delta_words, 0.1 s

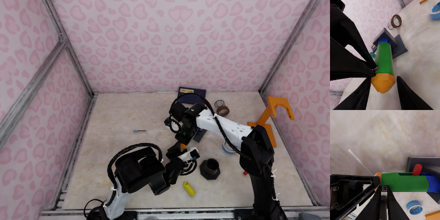R 87 773 436, -8 99 10, 57 -3 82, 13. L 81 807 417, 34 22 92, 59 71 -39, 55. Camera 871, 0 78 63, 100 0 0

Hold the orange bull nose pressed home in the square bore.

R right 6 up 32 near 1 tipleft 1 close 1 L left 3 up 3 near 10 tipaway 0 close 1
